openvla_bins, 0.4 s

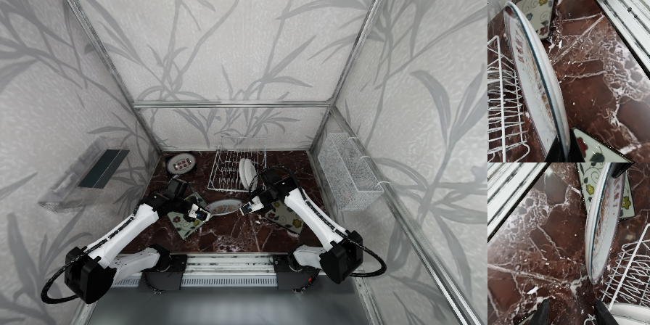R 32 200 737, -58 51 63, -47 -85 25, 40. L -171 233 756, 71 40 58, -33 92 -22, 4. Camera 905, -1 -64 -77

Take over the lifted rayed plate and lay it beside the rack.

121 130 134 124 120 125 110 128 128 128 128 128 127 0
